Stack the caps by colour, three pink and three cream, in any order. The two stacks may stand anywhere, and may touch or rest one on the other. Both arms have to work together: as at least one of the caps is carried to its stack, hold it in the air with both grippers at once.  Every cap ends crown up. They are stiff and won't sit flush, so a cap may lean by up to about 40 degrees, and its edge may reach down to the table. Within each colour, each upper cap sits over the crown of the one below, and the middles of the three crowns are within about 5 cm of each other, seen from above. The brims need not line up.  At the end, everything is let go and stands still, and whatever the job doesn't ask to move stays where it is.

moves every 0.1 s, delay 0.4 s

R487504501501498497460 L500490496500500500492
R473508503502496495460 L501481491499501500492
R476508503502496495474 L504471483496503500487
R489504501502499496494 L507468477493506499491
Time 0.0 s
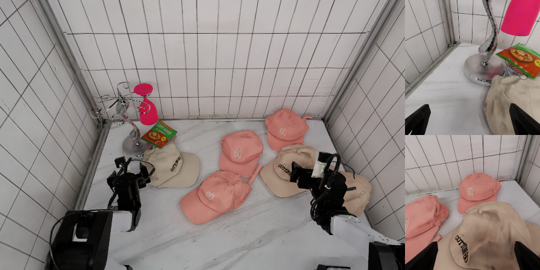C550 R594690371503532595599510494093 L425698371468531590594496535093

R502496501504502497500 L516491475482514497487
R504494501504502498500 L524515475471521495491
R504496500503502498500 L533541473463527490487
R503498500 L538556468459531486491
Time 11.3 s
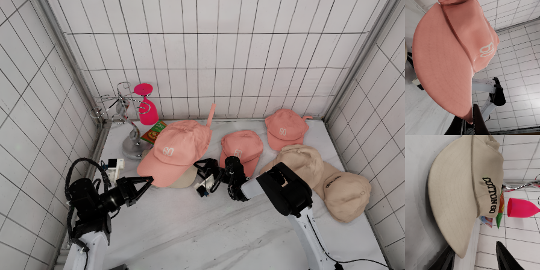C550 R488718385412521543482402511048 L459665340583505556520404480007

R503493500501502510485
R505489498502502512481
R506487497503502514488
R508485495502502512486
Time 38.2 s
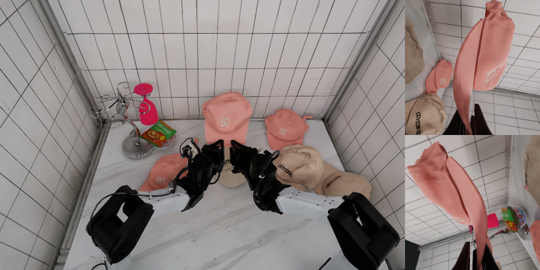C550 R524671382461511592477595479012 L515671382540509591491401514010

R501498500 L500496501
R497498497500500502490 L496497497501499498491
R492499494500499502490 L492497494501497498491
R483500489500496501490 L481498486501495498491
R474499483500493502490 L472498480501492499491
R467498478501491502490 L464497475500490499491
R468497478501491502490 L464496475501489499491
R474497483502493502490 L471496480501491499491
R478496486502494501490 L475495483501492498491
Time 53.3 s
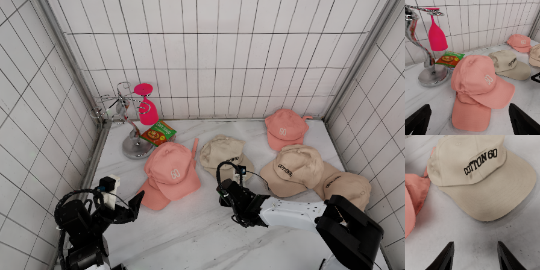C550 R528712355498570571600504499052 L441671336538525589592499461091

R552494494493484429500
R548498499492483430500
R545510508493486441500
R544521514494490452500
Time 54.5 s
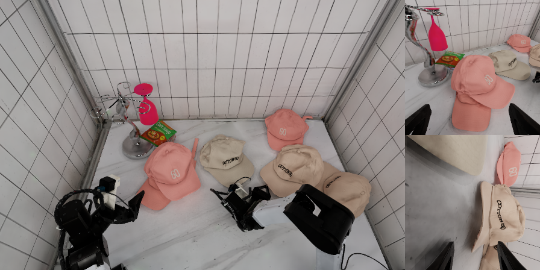C550 R558718358551539576524408532052 L441671336538525589592499461091

R509500496500502496500
R506500497500501497500
R503499499
R502500499
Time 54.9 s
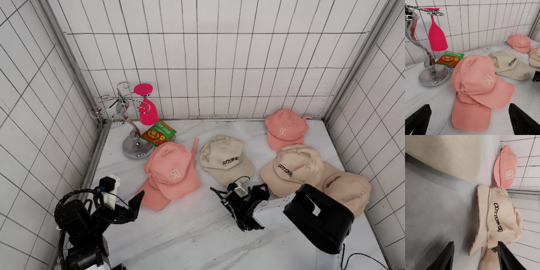C550 R558718358551538577522407531052 L441671336538525589592499461091

hold
hold
R508502509499501499500
R515504519
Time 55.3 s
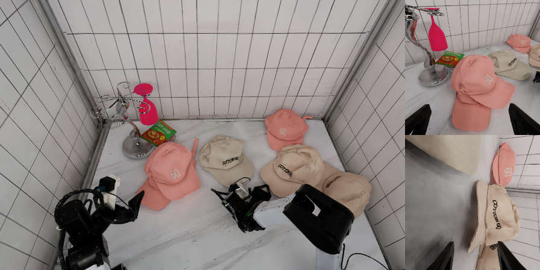C550 R559718358553536577520407530052 L441671336538525589592499461091

R519505525
R515506528
R504505525500497503500
R498504523501496504500
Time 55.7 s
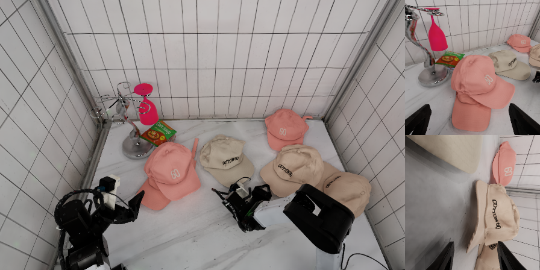C550 R562718359555536576519407530052 L441671336538525589592499461091

R494502517501496504500
R492502513501496504500
R492500509501496504482
R492497507502496504482
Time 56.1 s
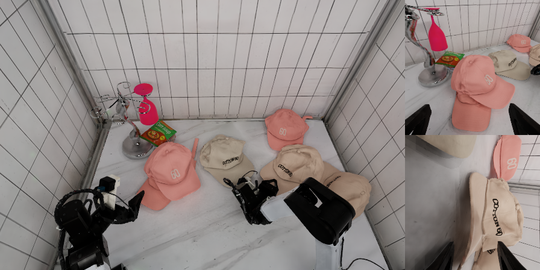C550 R570720366558535573517406531051 L441671336538525589592499461091

R492492506503497503476
R492488504504497502485
R492484504505498502480
R494479504507499502487
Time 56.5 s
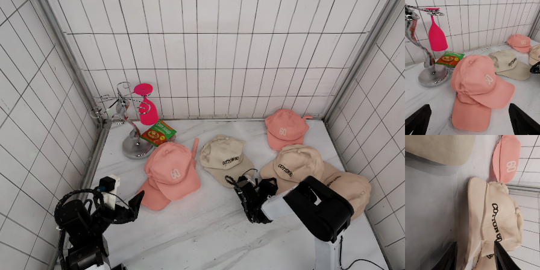C550 R569720367557534574517406531034 L441671336538525589592499461091

R493477505507498502484
R493483503503496502487
R493489502499495501490
R492491503497495502491
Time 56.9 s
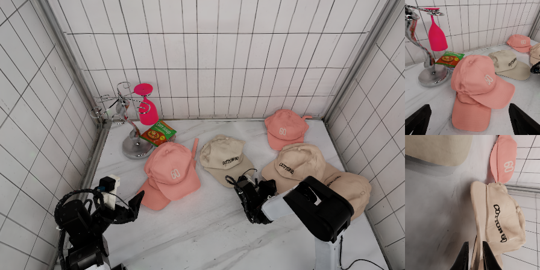C550 R570716368559530575516405526013 L441671336538525589592499461091

R492477503498495502491
R492463503498495503491
R491448504499495503491
R490439506499496504492
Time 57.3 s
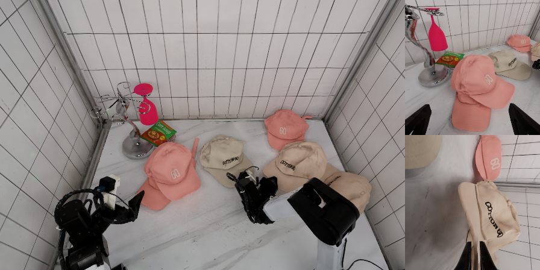C550 R570712368560526576515404522009 L441671336538525589592499461091

R491455506499496503492
R493474503499497502492
R496491501
R496494502
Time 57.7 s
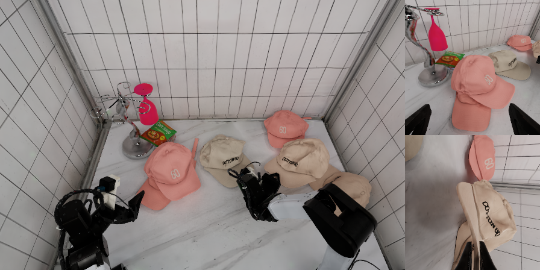C550 R570700368559527576515404523008 L441671336538525589592499461091

R494492503502498503492
R494491504502498504492
R494491504503498504492
R495490504503499503492
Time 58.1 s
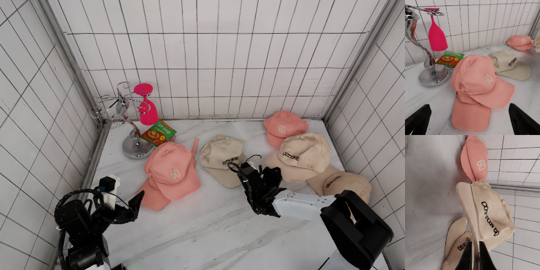C550 R569696368558529576514404526008 L441671336538525589592499461091

R495490503503499503492
R496493503503500502492
R498497501
hold
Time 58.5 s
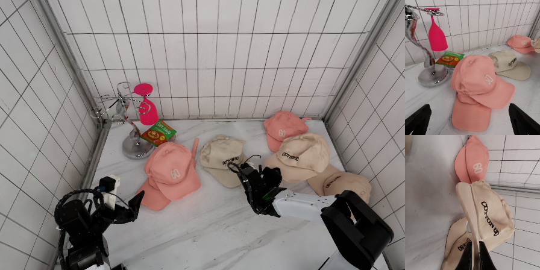C550 R569695368557530577514405527008 L441671336538525589592499461091

hold
hold
hold
hold
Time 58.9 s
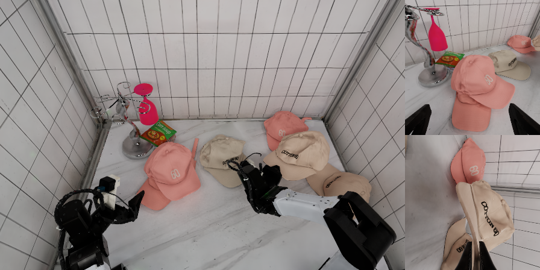C550 R568693369556529577516404525008 L441671336538525589592499461091

hold
R499490500500500500492
R498480501
R487465504501495503492
R477454506502491506492
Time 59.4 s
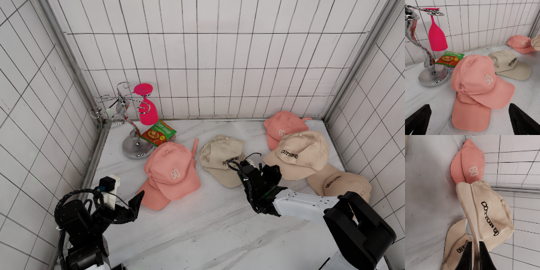C550 R568693369556529578516404524008 L441671336538525589592499461091

R453466509503480511492
R433484511504471513492
R417504507506462514492
R408510505510458515492
R410518496514458514492
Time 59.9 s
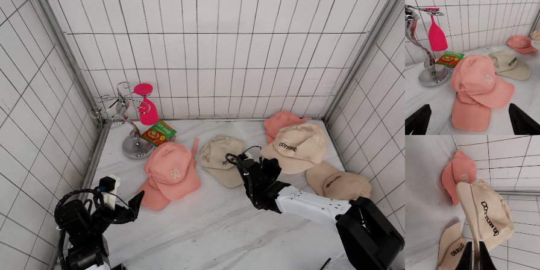C550 R561680371548528583522404520008 L441671336538525589592499461091

R412519491517458514492
R432525488517466512492
R449526489516473512492
R470522493513483510492
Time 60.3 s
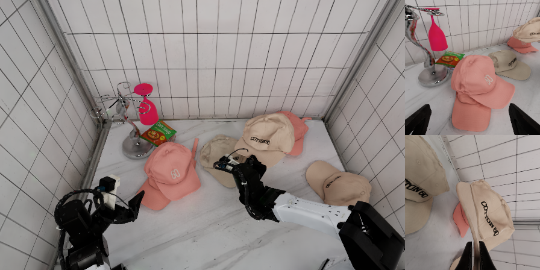C550 R536682371511526596528406522008 L441671336538525589592499461091

R483518495511489509492
R490503497509493508492
R493496498507494506492
R495493498505495505492
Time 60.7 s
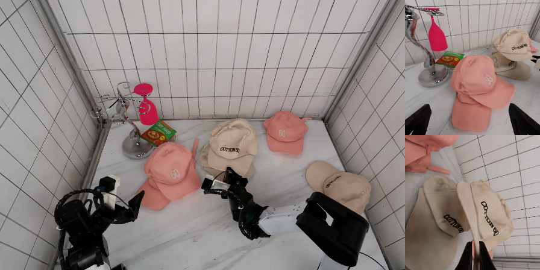C550 R520697367483518597527406522008 L441671336538525589592499461091

R496497497503495503492
R497502497501496501492
R497504497500496499492
R497505498500497499492
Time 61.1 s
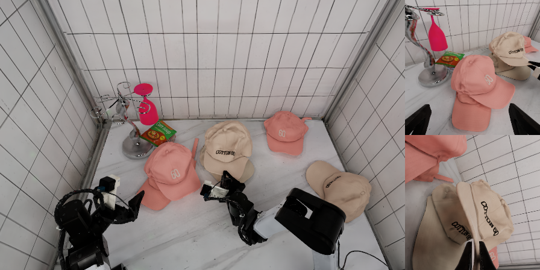C550 R518697367479510597533407517008 L441671336538525589592499461091

R498504499
R500504499
hold
hold
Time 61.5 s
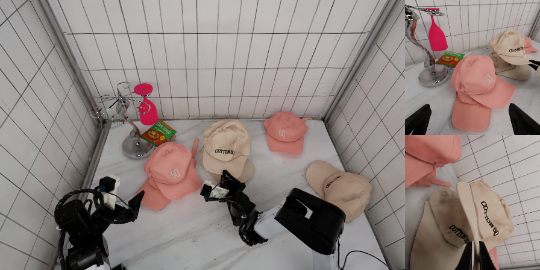C550 R517697366476508597533407516008 L441671336538525589592499461091

hold
hold
R502508501
R502516500500499500492
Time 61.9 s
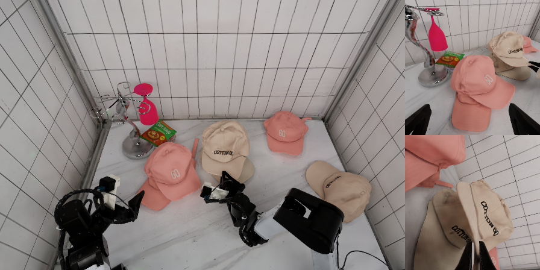C550 R517698366475509596532407517008 L441671336538525589592499461091

R503522500500498500492
R503521499500497501492
R502510500502498502492
R502502502502499503492
R501501502502499503492
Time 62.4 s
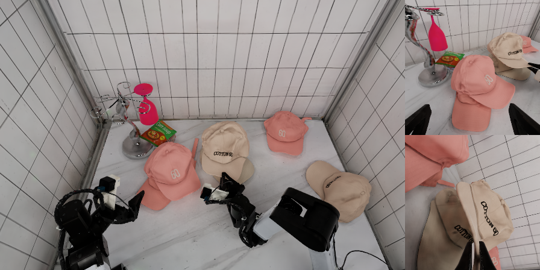C550 R517703365474510596531407518008 L441671336538525589592499461091

R501503502
R501505501
R501503501
R501502501
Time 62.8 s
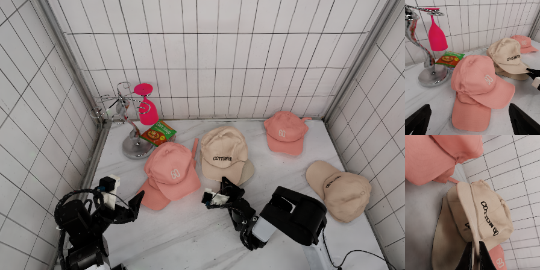C550 R517706365472509595531407518008 L441671336538525589592499461091

R501502501499501500514
R501504502498501500510
R501505502496501499526
R501506502495501499517
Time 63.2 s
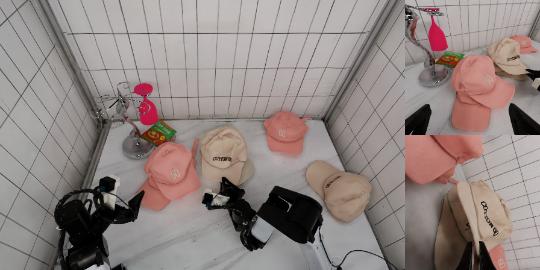C550 R518708365471508595532407518008 L441671336538525589592499461091

R501507502494501499528
R501506502494501499519
R501503502494501499528
R500501502494500500518
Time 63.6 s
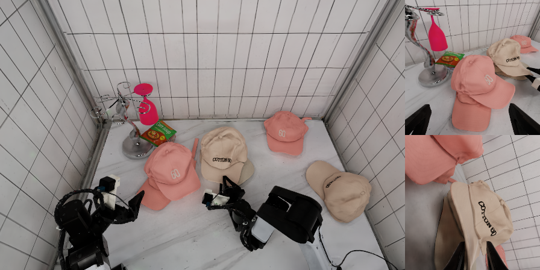C550 R518708365471509595532407519035 L441671336538525589592499461091

R500499502495500500527
R500500503495501500519
R501501503495501500510
R501501503496501501500
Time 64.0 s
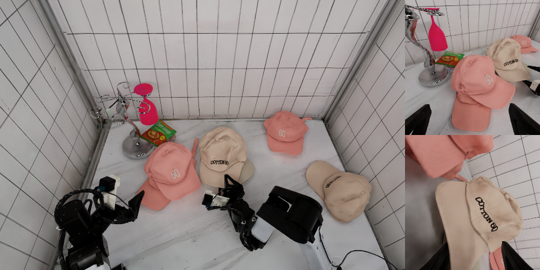C550 R518711365472514595529407523070 L441671336538525589592499461091

R501500502497501501500
R500500502497501500500
R500500502497501500500
R500500502497501500500
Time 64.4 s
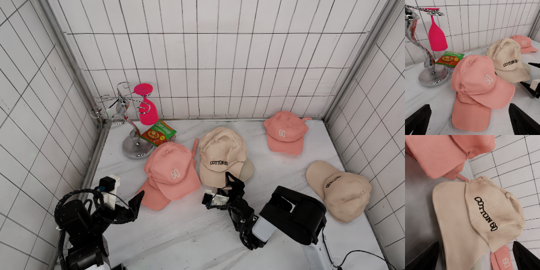C550 R518711365472516594529408525089 L441671336538525589592499461091

hold
hold
R500498501
R500498501
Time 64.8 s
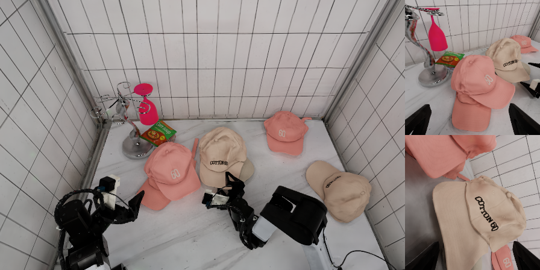C550 R518711365472518594529408526089 L441671336538525589592499461091

R500498501
R500498501
R500498501
R500498500
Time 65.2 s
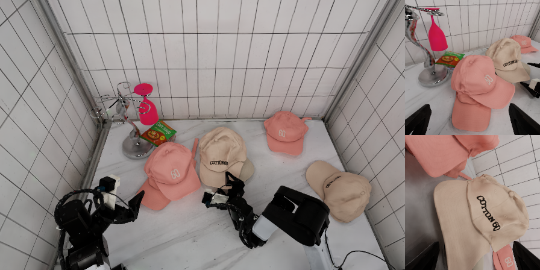C550 R518712365472520594529408528089 L441671336538525589592499461091

hold
R502497493
R504497485
R508497476
R509498469
R508498469
R509496473
R517487475499504508492
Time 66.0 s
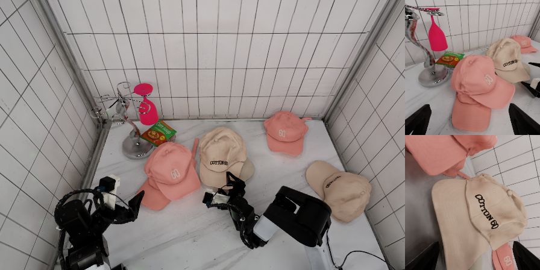C550 R519711363473519594529408527089 L441671336538525589592499461091

R524479475496507515492
R537480484490513530487
R546491494484518542491
R553509507479522551487
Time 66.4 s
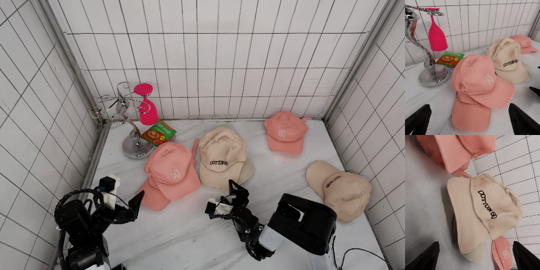C550 R522710354471520594530409528086 L441671336538525589592499461091

R556521515476524555491
R552523519477523560487
R548521520479522563491
R546519521482522565487
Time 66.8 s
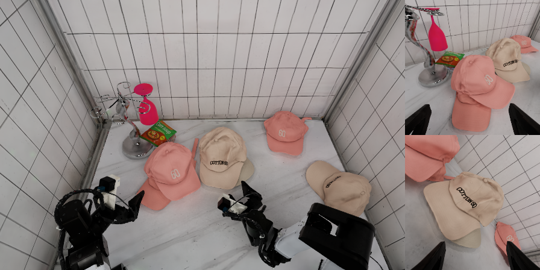C550 R533699352478517596566430528069 L441671336538525589592499461091

R544519522484523566491
R542517523486523567495
R540513526488523567500
R539508531492524568500
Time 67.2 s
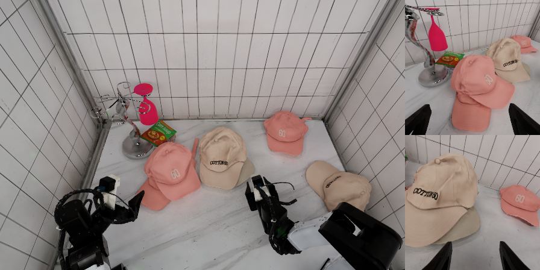C550 R552701362492525597599488511053 L441671336538525589592499461091

R539507533493525568500
R538514540494525567500
R537524546494524566500
R527541547493518553500
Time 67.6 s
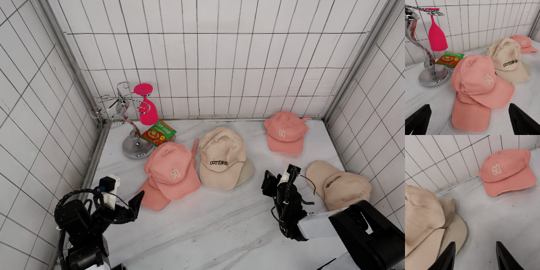C550 R570702372502532595584551481048 L441671336538525589592499461091

R518550544494513541500
R506550533495507526500
R500543524497503516500
R497525512499501508500
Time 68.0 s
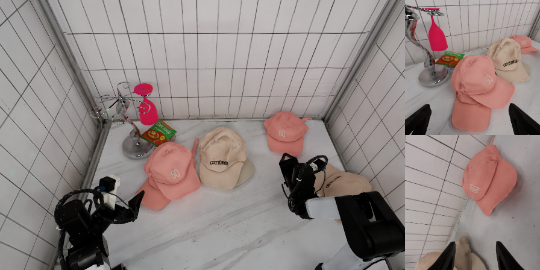C550 R586703388508535594529589465048 L441671336538525589592499461091

R497513506501499504500
R498507502
R498508501
R499511500
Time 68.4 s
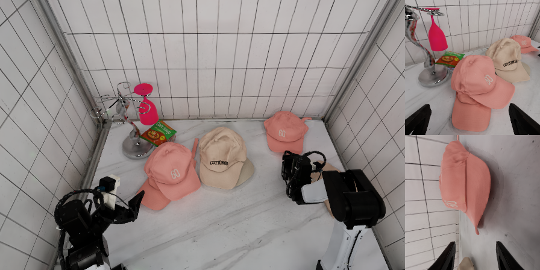C550 R588716397506541591507591459048 L441671336538525589592499461091

R499513499
R499512499
R500507499
hold
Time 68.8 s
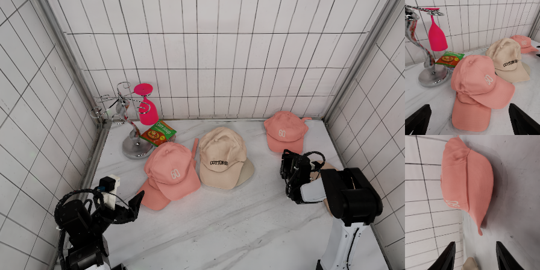C550 R587715398505538592505592461048 L441671336538525589592499461091

hold
hold
hold
hold
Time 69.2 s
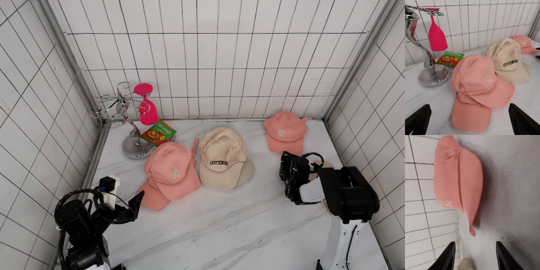C550 R587718398504540591505591460048 L441671336538525589592499461091

R500502511499501499500
R500504522
R501507528
R502512526497501499500
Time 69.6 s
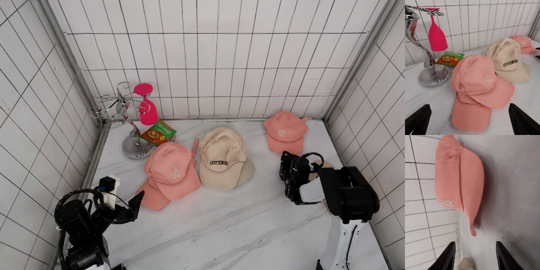C550 R587717398504540592506591460048 L441671336538525589592499461091

R504515518496501499500
R504515513496501500500
R503512506496501500500
R501510503496501500500
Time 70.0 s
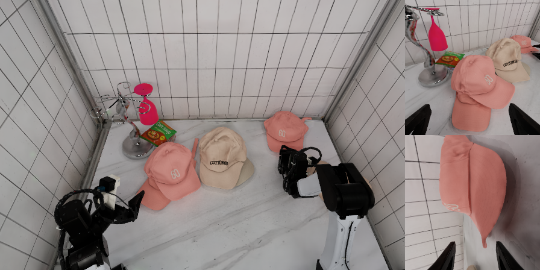C550 R586716407504537593506593463048 L441671336538525589592499461091

R500506500497500499485
R500503499498500499485
R500499497500500498477
R500494497501500497485
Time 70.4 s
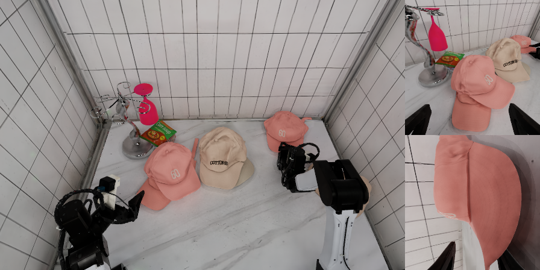C550 R587718411505538592506592462048 L441671336538525589592499461091

R500489497503499496481
R500485497504499496488
R500483497504500496483
R500488494500500496485
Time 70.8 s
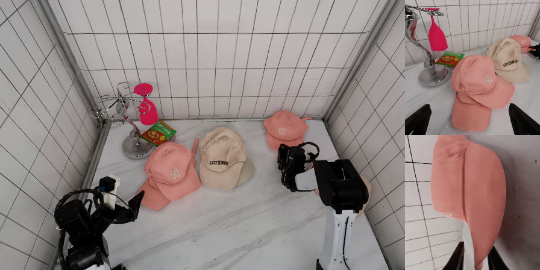C550 R587718412505538592507592462019 L441671336538525589592499461091

R501497492496500497487
R502505491493500497489
R501491491493500498490
R500476491493500498490
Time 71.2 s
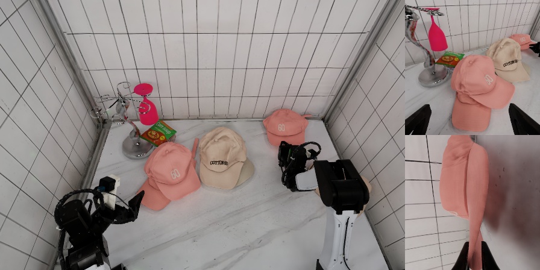C550 R587710414505528596509596472011 L441671336538525589592499461091

R501459491494500498490
R501446493496501498490
R500454497
R500466500
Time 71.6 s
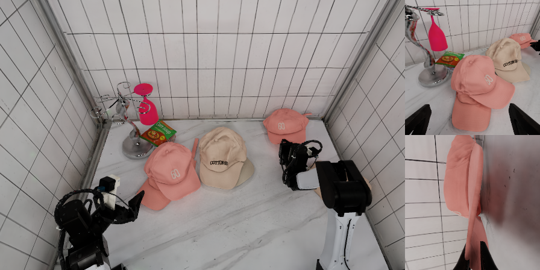C550 R587708413505530595510595470010 L441671336538525589592499461091

R501483499
R502492497
R501489499
R501486500
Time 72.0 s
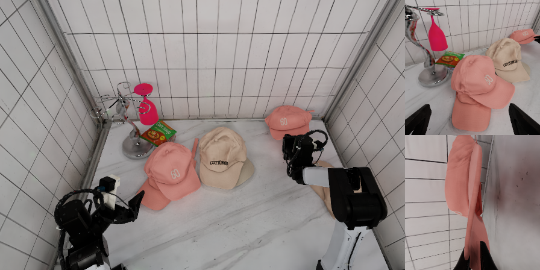C550 R588696412505533594511594467010 L441671336538525589592499461091

R501484501503501500490
R501486501503500500490
R500491501
R500496501
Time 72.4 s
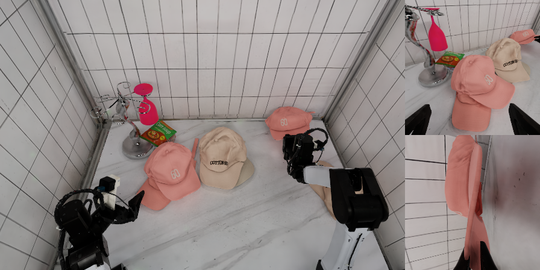C550 R588698411506536593512592463010 L441671336538525589592499461091

hold
hold
hold
hold
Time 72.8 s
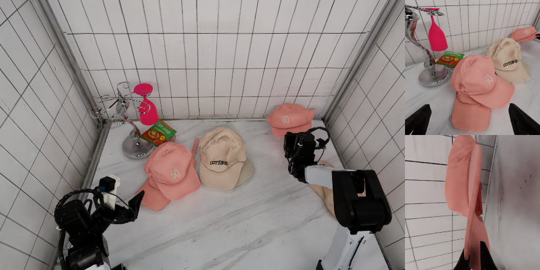C550 R588694411507534594512593465010 L441671336538525589592499461091

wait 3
R498501501
hold
hold
R500502500
R500503500
R500502500
R498498490
R497493481
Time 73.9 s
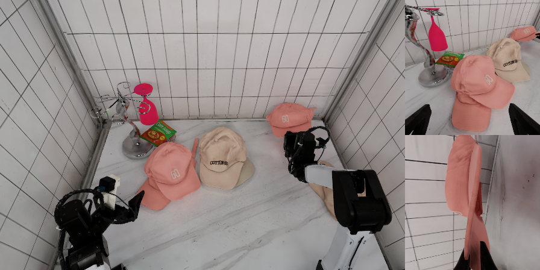C550 R588693412506533594512593466010 L441671336538525589592499461091

R492482466500498501490
R487472456501497501490
R472458455503491503490
R460452459503486504490
R445454469503479506490
R436461476502474507490
R426475482500470507490
